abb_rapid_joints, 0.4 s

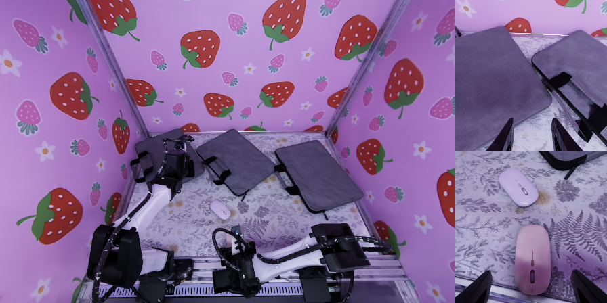R joints 99 105 64 -45 46 87, 72 38 75, 69 15 -70, 18 -98 -3, 84. L joints -12 74 48 -10 -9 -8, 388 248 185, 81 -2 -59, 0 -100 3, 39. Camera -123 63 879, 64 0 -77, -1 -100 -1
T_ROB_R: MoveAbsJ [98.6,105.5,64.5,-44.9,45.8,87.2], vmax, fine, tool0;
T_ROB_R: g_MoveTo 83.8;
T_ROB_L: MoveAbsJ [-12.1,74.4,48.3,-9.7,-8.7,-8.1], vmax, fine, tool0;
T_ROB_L: g_MoveTo 39.2;

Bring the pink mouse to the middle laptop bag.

T_ROB_R: MoveAbsJ [100.7,109.2,66.9,-48.9,50.1,90.7], vmax, fine, tool0;
T_ROB_R: g_MoveTo 85.3;
T_ROB_L: MoveAbsJ [-6.5,75.5,50.4,-15.5,-9.3,-8.2], vmax, fine, tool0;
T_ROB_L: g_MoveTo 44.9;
